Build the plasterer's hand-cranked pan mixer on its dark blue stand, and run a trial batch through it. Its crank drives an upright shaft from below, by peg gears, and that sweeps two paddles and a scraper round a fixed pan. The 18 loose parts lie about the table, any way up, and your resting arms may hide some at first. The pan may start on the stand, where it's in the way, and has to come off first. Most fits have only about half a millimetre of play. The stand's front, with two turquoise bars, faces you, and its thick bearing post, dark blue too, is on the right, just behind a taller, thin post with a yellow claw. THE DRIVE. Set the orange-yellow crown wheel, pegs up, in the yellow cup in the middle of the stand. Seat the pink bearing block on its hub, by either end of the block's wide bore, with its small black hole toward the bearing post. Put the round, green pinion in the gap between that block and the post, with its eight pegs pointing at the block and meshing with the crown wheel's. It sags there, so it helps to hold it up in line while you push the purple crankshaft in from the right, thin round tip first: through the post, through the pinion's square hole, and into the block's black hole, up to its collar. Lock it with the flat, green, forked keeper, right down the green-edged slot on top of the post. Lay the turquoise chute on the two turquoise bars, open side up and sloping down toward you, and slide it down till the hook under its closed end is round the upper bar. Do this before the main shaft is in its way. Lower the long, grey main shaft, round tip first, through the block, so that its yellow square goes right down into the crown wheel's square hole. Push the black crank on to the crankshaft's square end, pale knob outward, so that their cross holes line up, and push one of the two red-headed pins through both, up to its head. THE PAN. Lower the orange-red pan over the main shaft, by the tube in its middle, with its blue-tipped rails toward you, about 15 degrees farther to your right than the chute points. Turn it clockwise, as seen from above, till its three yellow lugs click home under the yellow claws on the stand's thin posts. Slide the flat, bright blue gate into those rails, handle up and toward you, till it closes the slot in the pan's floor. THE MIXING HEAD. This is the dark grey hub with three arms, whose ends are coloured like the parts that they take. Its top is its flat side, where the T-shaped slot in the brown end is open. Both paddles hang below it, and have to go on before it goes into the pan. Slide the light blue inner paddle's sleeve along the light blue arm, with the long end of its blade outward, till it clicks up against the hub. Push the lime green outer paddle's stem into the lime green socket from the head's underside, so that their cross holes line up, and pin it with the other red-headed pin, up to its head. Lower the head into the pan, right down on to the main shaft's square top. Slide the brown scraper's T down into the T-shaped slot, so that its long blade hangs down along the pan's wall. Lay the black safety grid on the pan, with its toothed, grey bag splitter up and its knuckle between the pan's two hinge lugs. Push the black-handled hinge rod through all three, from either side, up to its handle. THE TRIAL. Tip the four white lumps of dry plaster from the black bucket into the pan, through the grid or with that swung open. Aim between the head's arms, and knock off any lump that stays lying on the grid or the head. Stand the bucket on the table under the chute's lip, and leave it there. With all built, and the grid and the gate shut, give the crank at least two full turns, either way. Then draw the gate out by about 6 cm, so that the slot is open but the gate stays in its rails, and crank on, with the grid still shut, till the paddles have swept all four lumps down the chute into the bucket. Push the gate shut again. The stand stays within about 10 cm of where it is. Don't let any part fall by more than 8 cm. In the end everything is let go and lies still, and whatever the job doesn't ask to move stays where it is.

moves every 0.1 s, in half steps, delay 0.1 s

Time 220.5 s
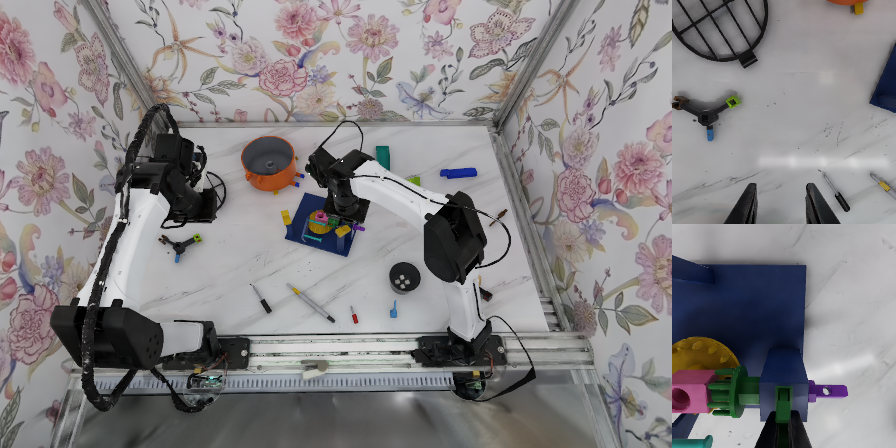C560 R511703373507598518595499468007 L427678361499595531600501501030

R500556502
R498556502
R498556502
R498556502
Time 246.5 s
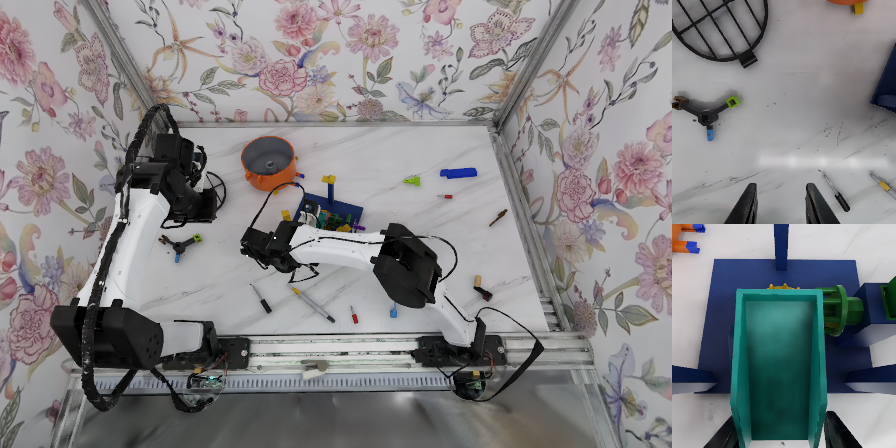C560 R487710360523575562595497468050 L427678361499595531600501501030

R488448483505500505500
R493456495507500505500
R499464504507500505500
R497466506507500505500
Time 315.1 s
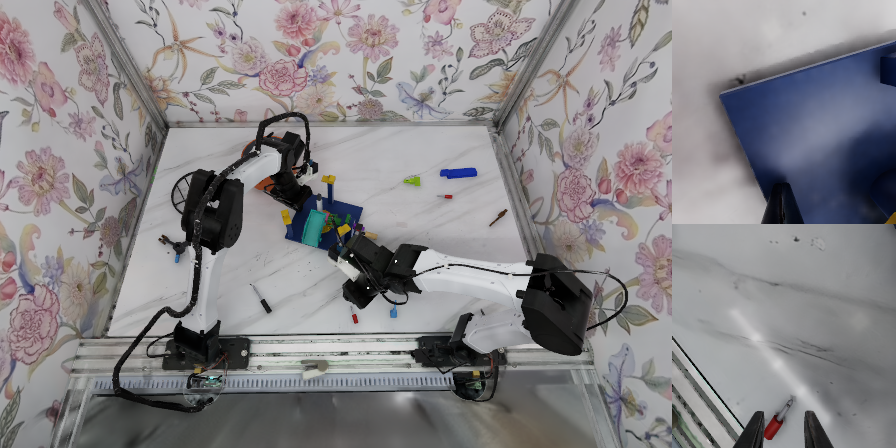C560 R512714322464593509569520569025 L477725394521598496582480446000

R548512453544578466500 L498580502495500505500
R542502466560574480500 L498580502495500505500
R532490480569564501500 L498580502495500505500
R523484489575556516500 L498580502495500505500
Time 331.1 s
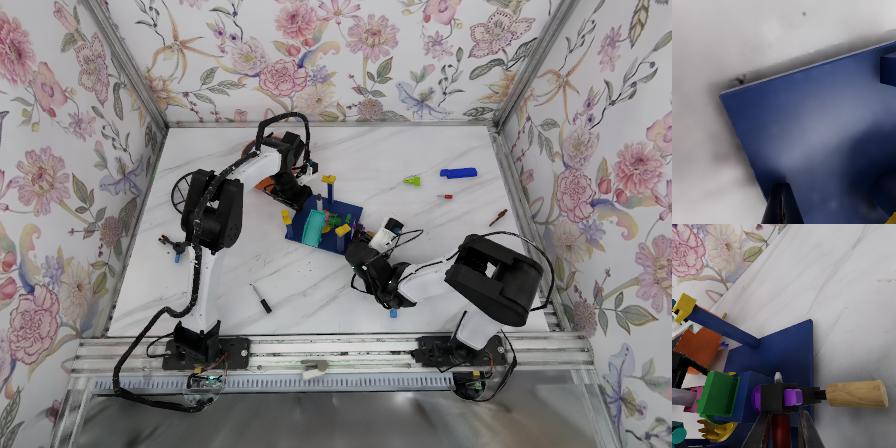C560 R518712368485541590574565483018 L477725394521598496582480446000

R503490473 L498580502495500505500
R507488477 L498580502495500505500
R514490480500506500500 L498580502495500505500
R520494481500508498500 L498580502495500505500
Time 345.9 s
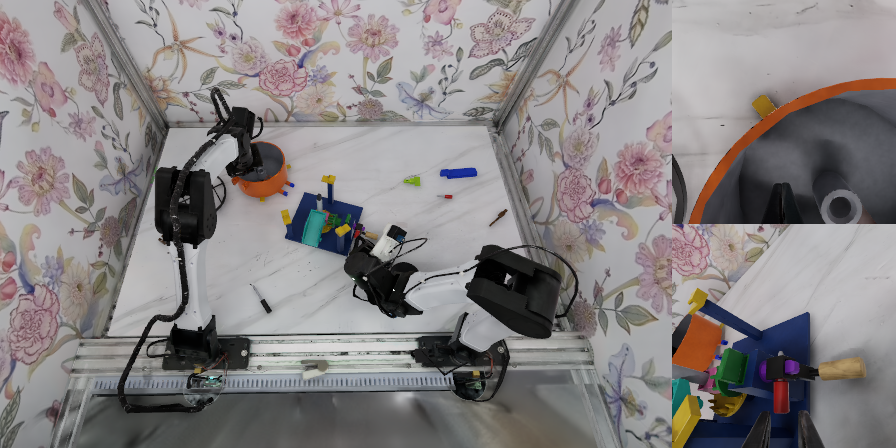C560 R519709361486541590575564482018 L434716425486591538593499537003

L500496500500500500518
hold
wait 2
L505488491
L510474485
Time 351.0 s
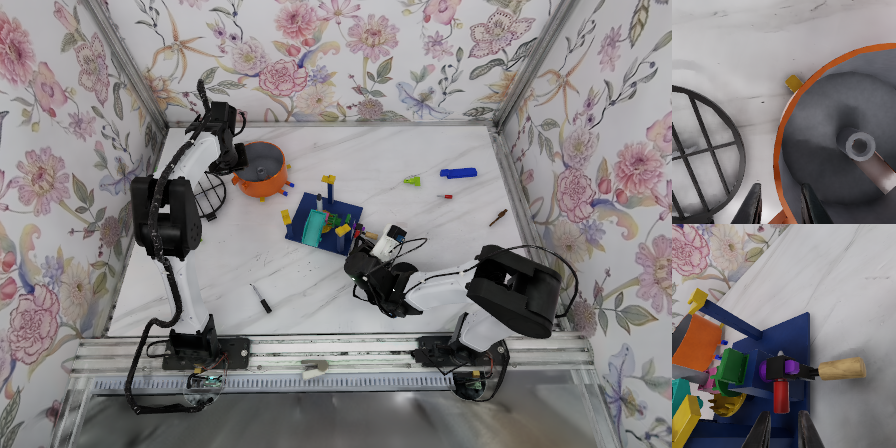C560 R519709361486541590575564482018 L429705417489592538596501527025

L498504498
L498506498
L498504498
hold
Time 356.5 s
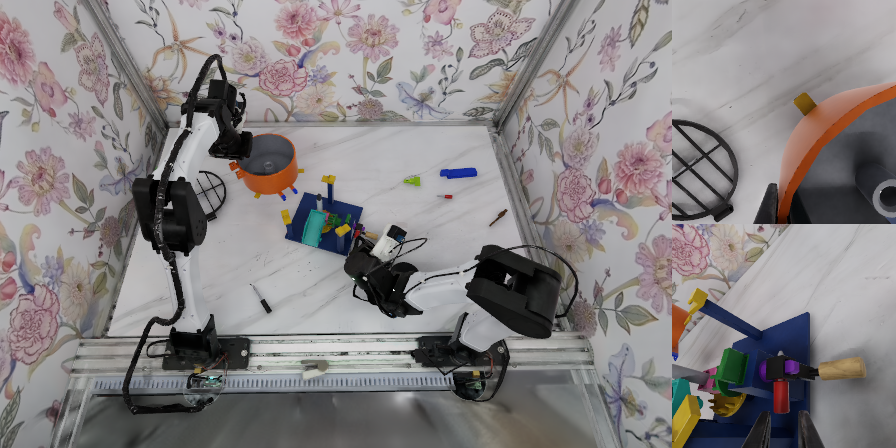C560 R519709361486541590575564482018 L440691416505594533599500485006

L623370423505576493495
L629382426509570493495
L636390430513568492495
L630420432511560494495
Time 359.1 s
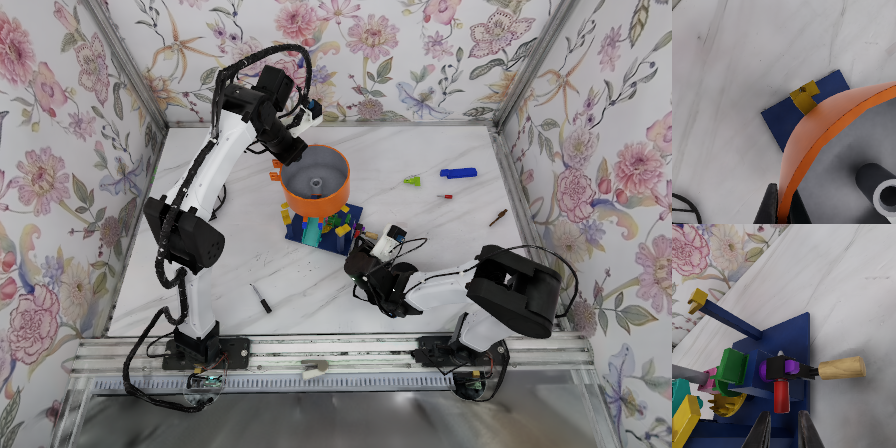C560 R519709361486541590575564482018 L480668395529591528567501426006

L506522499494500503495
L506516497
L506516497
L504514499
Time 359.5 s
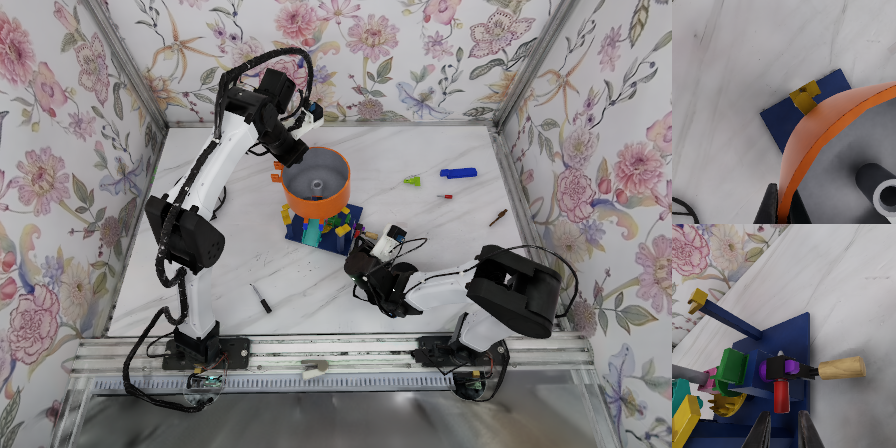C560 R519709361486541590575564482018 L481671396529592528567501426006

L502514500
L502514500
L502514500
L502514500
L502514500
L502514500
L500514500
L500514500
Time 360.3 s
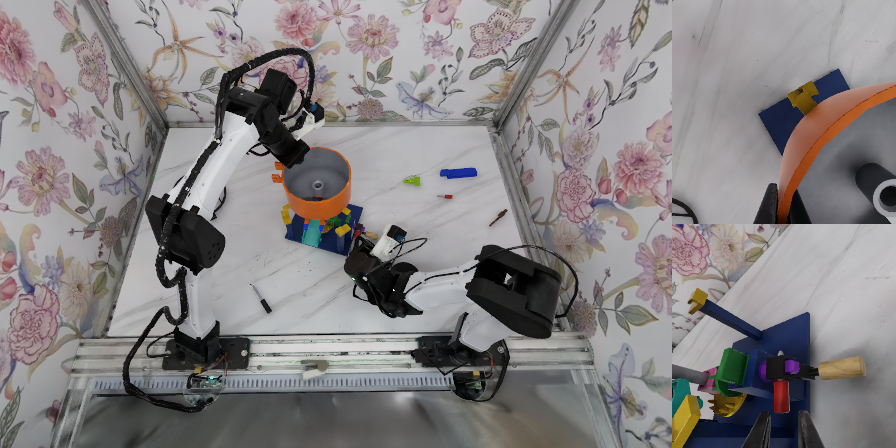C560 R519709361486541590575564482018 L481671395529592528566501425006

L498514502
L498512500
L498510500
L498504500
hold
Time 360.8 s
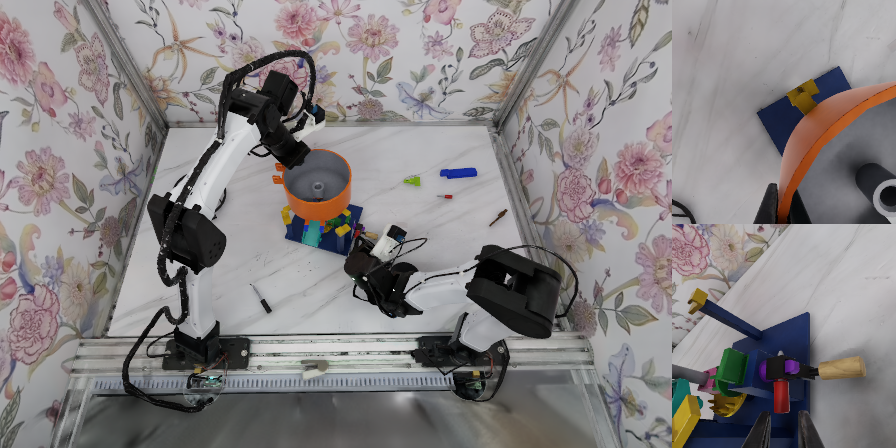C560 R519709361486541590575564482018 L481672395529592526567500425006

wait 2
L498506500
L498512500
L498512500
L496506501
L494500503
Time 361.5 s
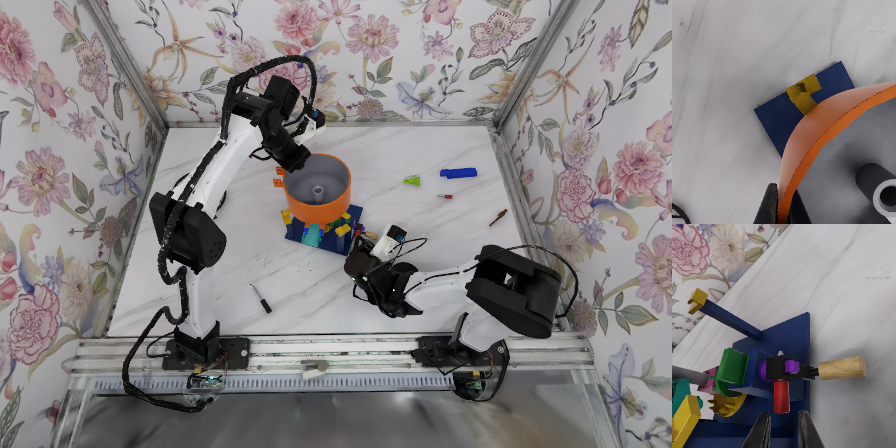C560 R519709361486541590575564482018 L481676395528593524567499426006

L492498503
L492492501506498497495
L496486501508500497495
L496484499508500497495
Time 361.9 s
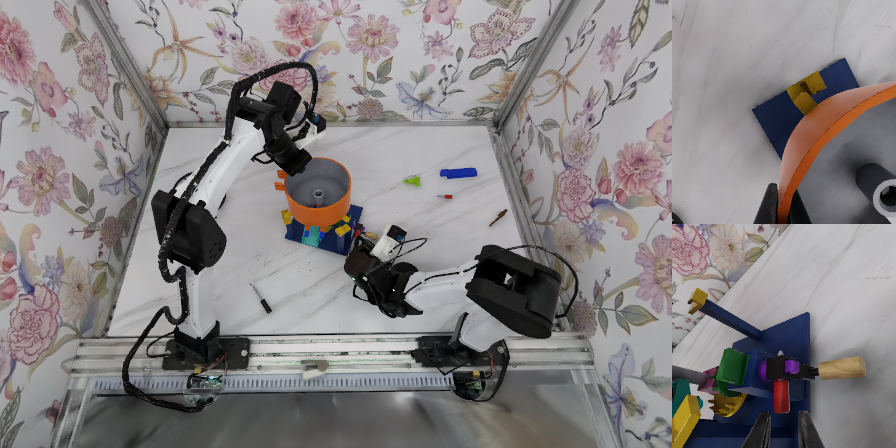C560 R519709361486541590575564482018 L481680395527594523567499426006

L496484499508500497495
L496482497510500497495
L493480495510500497495
L493480495510500497495
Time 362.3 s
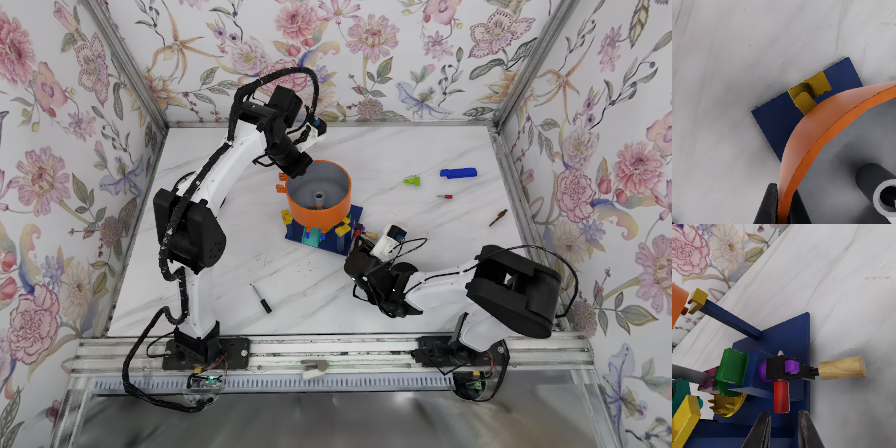C560 R519709361486541590575564482018 L482684396527594523567499426006

L493478495508500497495
L493478495508500497495
L493480495508500497495
L493484493508500497495
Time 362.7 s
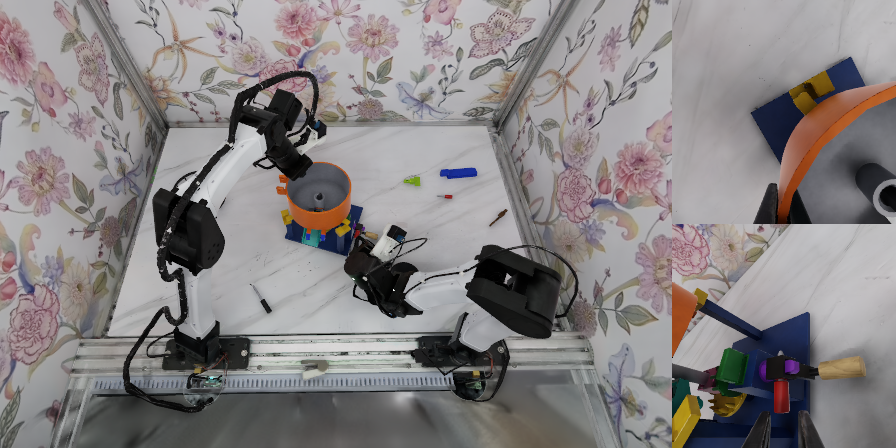C560 R519709361486541590575564482018 L482685396528593523567499426006

L493484493506500497495
L493488493
L493492493
L493490493
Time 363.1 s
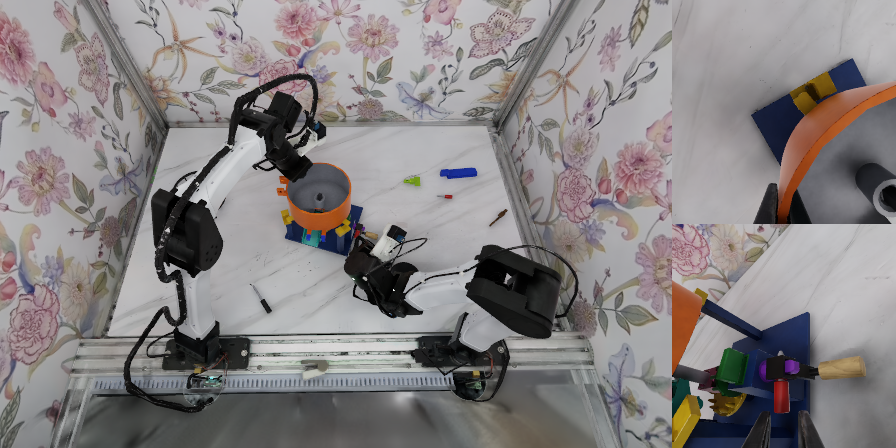C560 R519709361486541590575564482018 L482686396528593525567500426006

L493490491
L493488491
L493488491
L493488493
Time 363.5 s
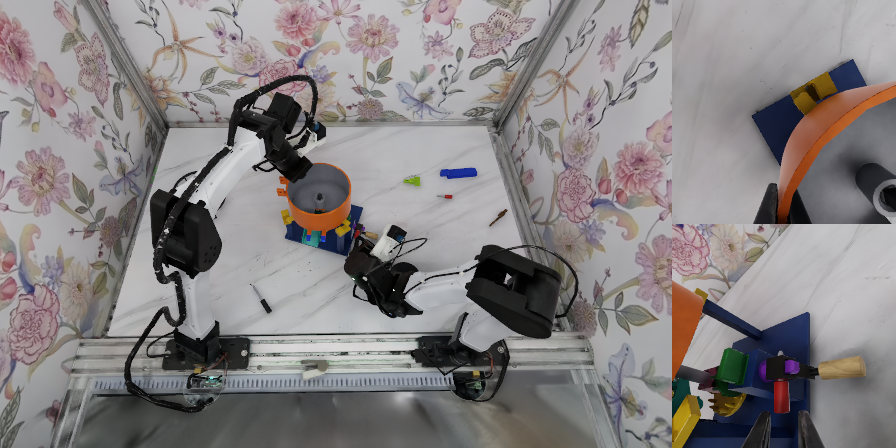C560 R519709361486541590575564482018 L482686396528592525567500426006

L493488491
L493488493
L495488495
L496488497
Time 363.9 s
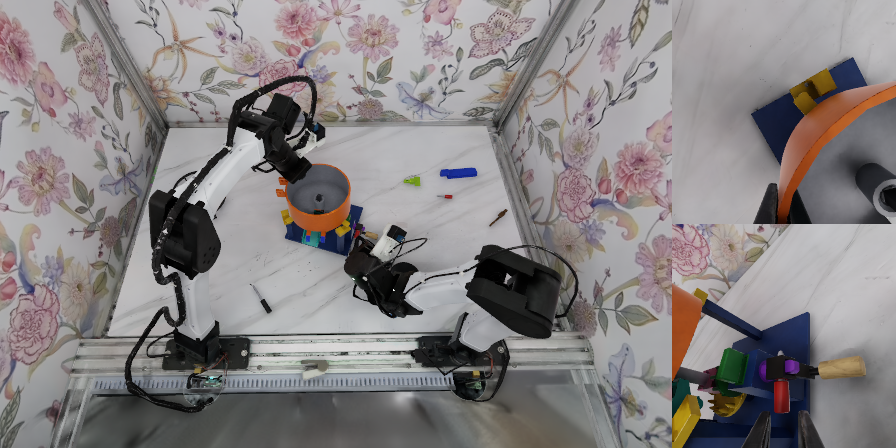C560 R519709361486541590575564482018 L481686396528593525567500426006

L497488496
L499484494504498501495
L501478492506496503495
L501478494506496503495
L501482496507494505495
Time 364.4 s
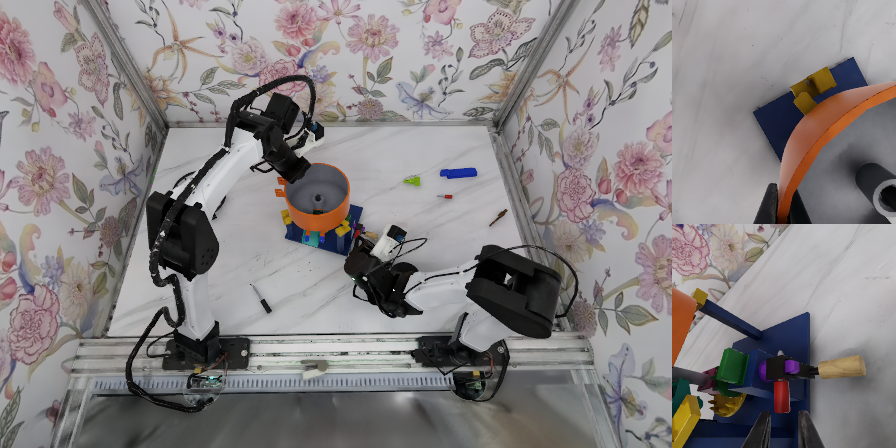C560 R519709361486541590575564482018 L481685395528592526567500426006

L502490498503494506495
L502496500503496506495
hold
L502496500
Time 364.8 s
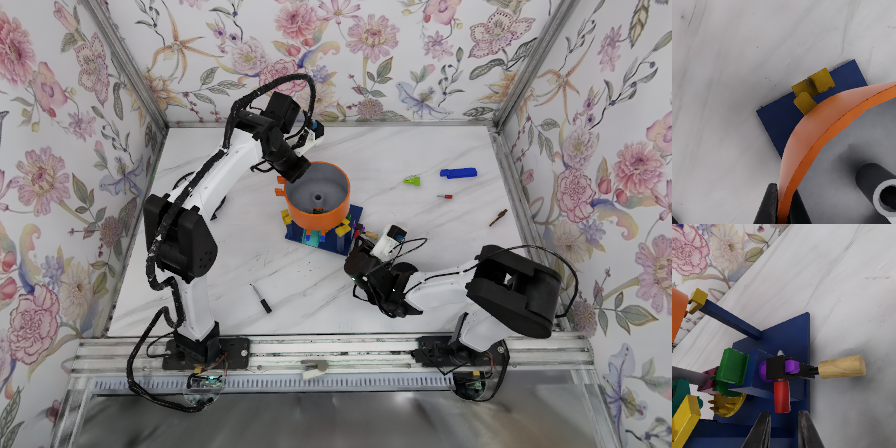C560 R519709361486541590575564482018 L480683395526592529569503428006

L502496500
L502496500
L502496500
L502496502
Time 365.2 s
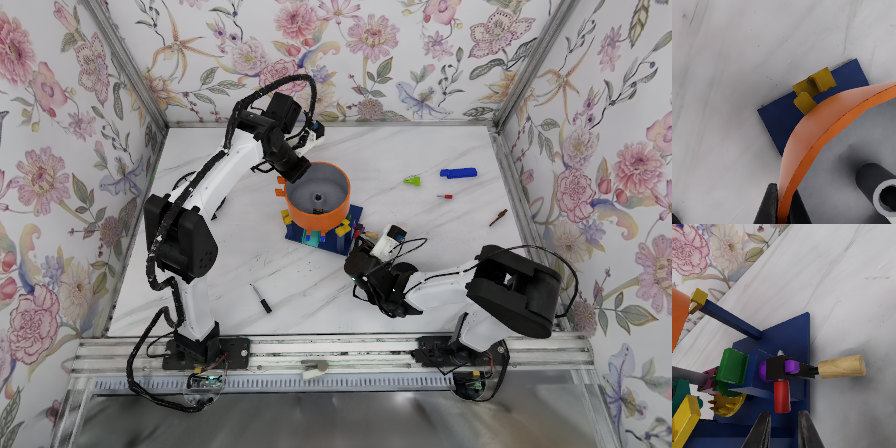C560 R519709361486541590575564482018 L480683395525592529569504428006

L502496502
L502494502
L502494502
L502494502
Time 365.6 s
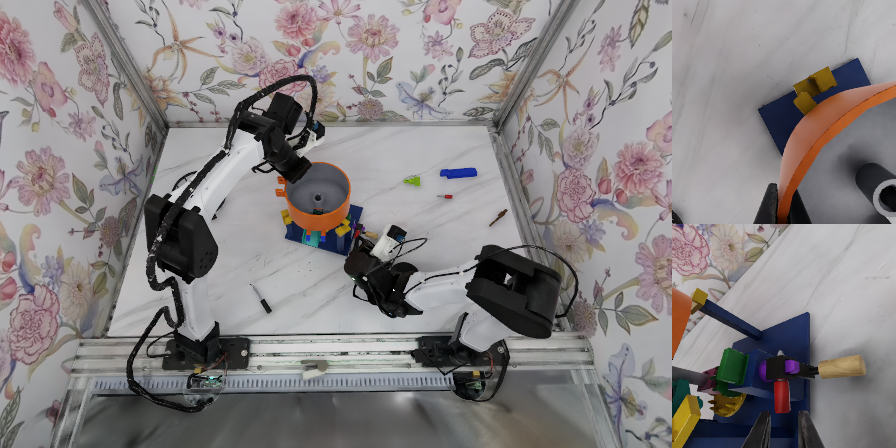C560 R519709361486541590575564482018 L480683395524592530569505428006

L502496502
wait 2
L503500504
L503502504498500498495
L504504503
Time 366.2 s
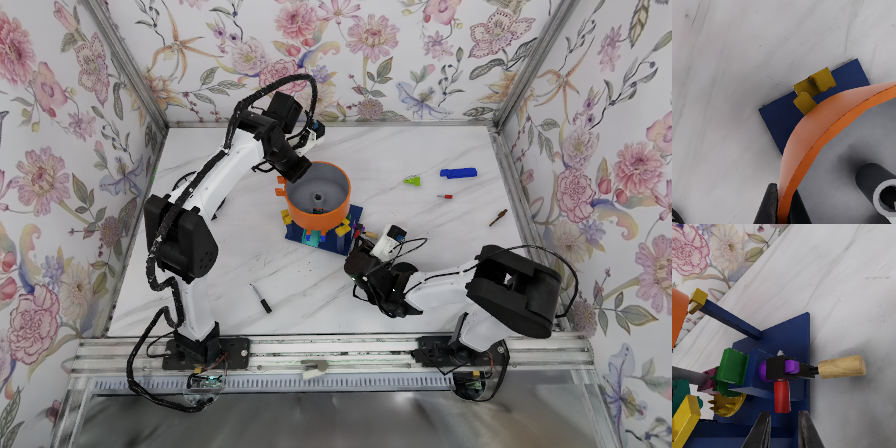C560 R519709361486541590575564482018 L480682395524592530569505428006

L504506503
L504512503
L504514503
L504514503
L504514503
L504514503
L504514503
L504514503
L504512503
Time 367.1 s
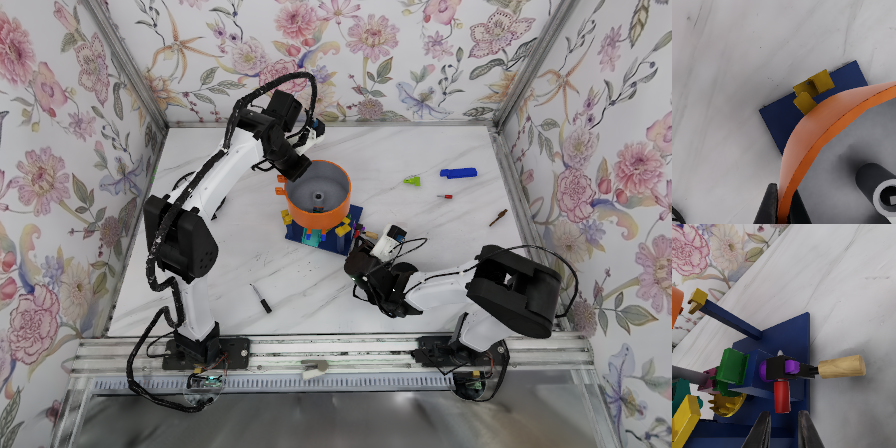C560 R519709361486541590575564482018 L481682395525592530570504428006

L503510504
L501504504
hold
hold
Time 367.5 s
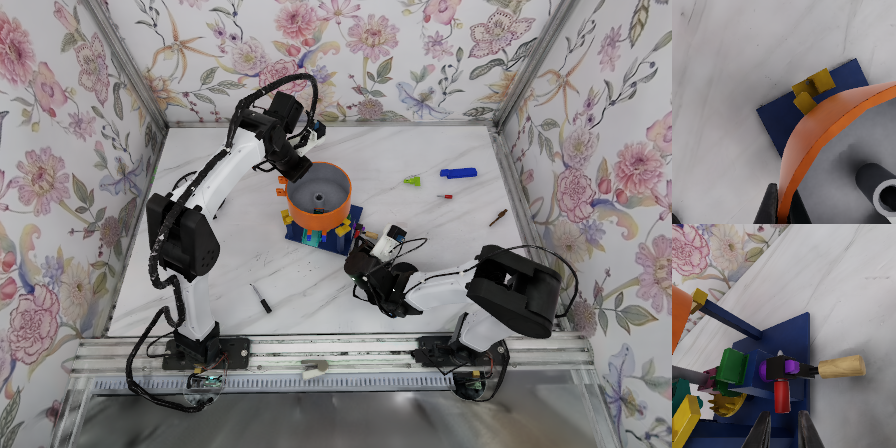C560 R519709361486541590575564482018 L481683395525593528569503428006

hold
hold
hold
L500500502
hold
L500502502500498502495
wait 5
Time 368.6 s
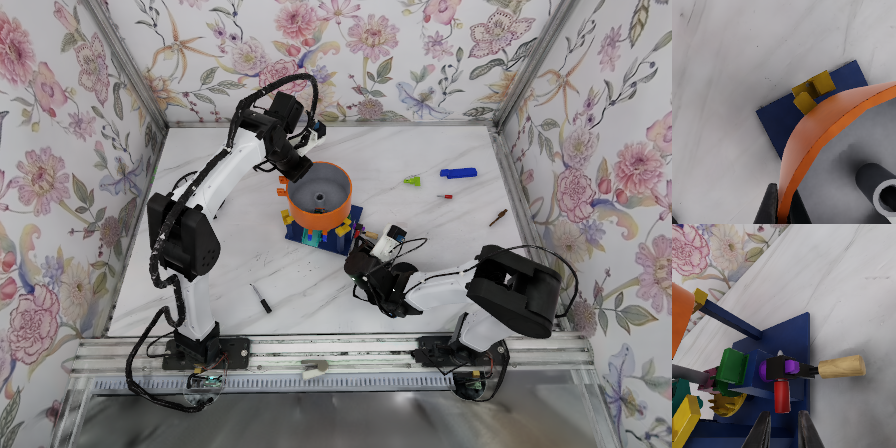C560 R519709361486541590575564482018 L481684395525593528570503428006

L498504500
L498510500
L498514500
L498520498
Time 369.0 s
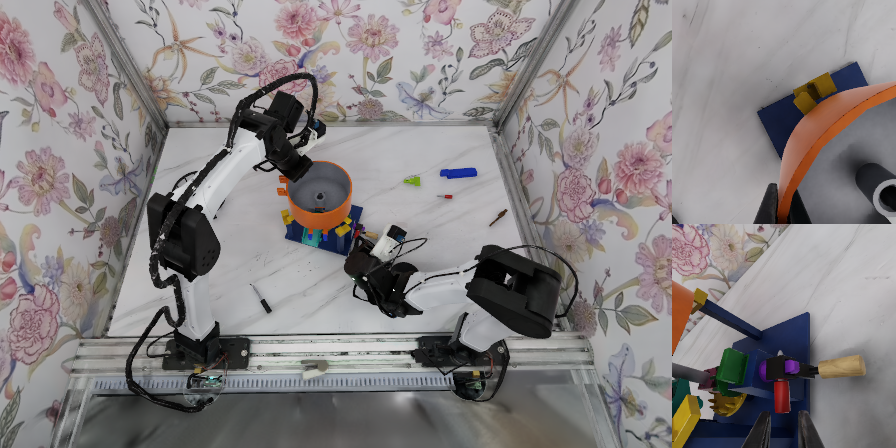C560 R519709361486541590575564482018 L481683396525592529570504429006

L497526496
L497528494
L495526495
L497524494
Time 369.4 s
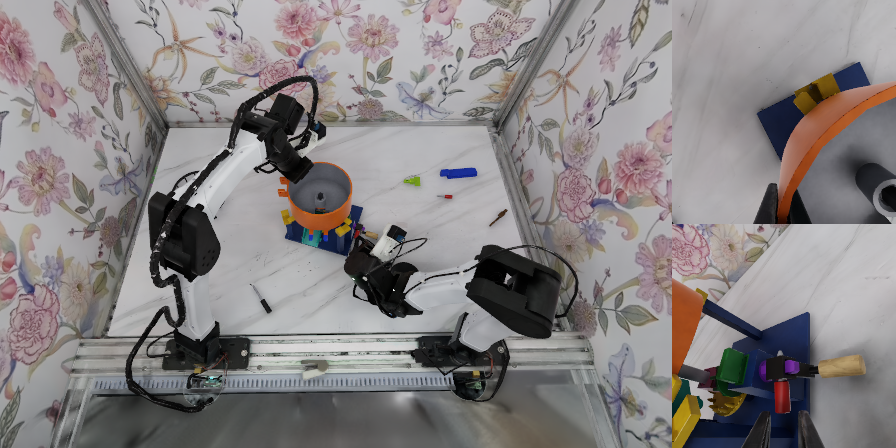C560 R519709361486541590575564482018 L481685396525592529570503429006

L496522497
L496514497
L497508496
L497508496
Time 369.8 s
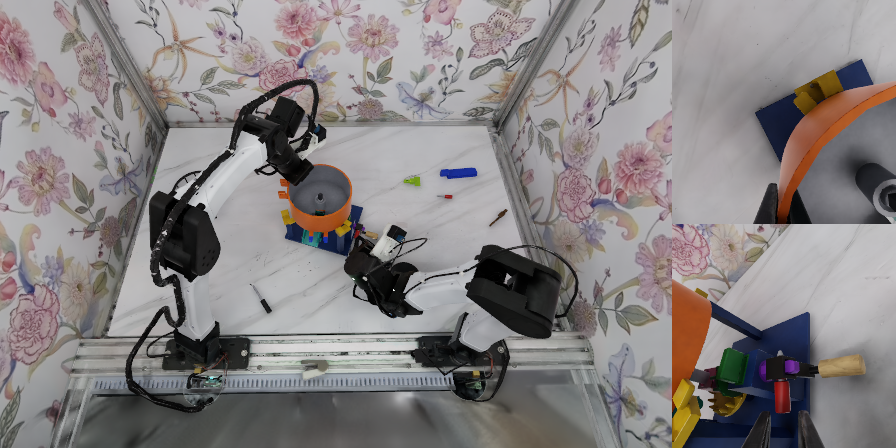C560 R519709361486541590575564482018 L481687396525593529570503429006

L497508496
L497508496
L497508496
L497508496
L497510496
L497510496
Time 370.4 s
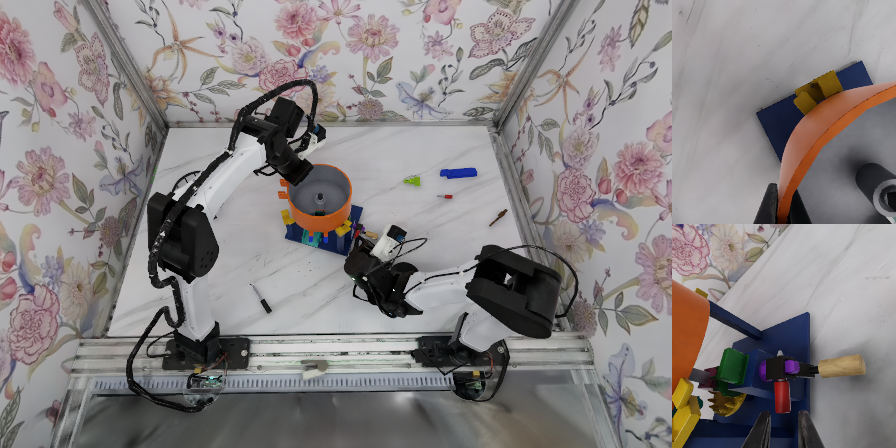C560 R519709361486541590575564482018 L481687396525592530570504429006

L498510498
L498510498
L498510498498502502509
L497510496
L500510498
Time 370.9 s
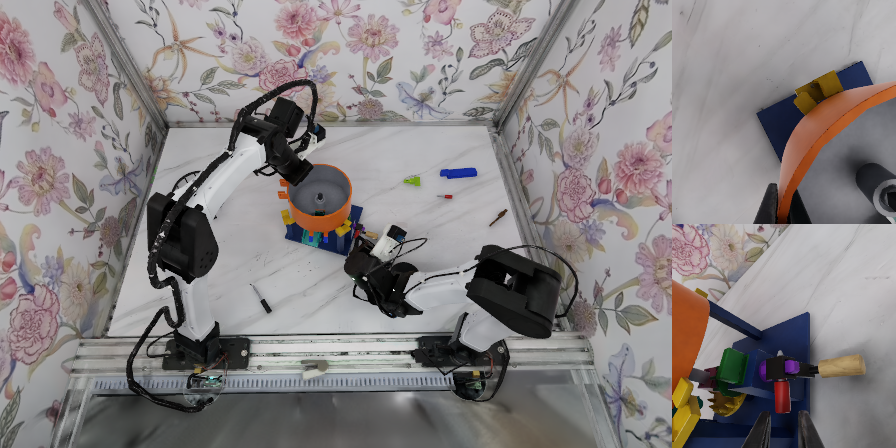C560 R519709361486541590575564482018 L481687396525592530570504429006

L497506496
L497506496
L497506496
L497506496
L495506495496506503500
L493506493496510503500
L495506495496514503500
L499506496496518503500
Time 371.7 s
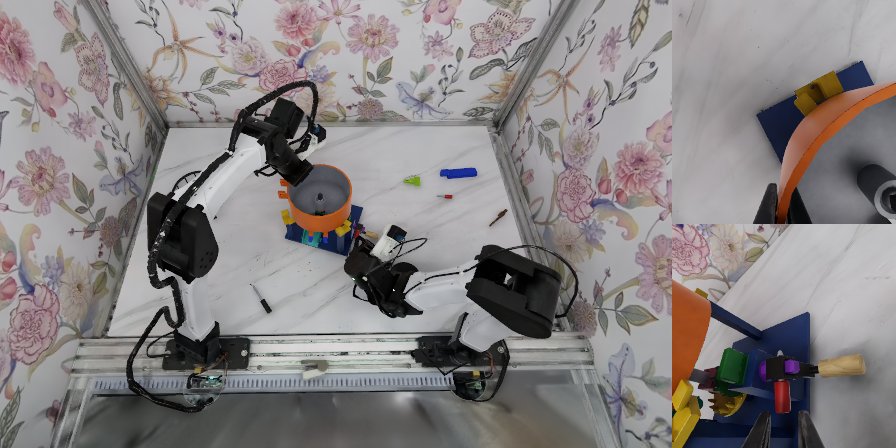C560 R519709361486541590575564482018 L481687396526592530569504428007

L502506498496520503500
L502506502497520504500
L504506503494522503500
L506506503494522503500
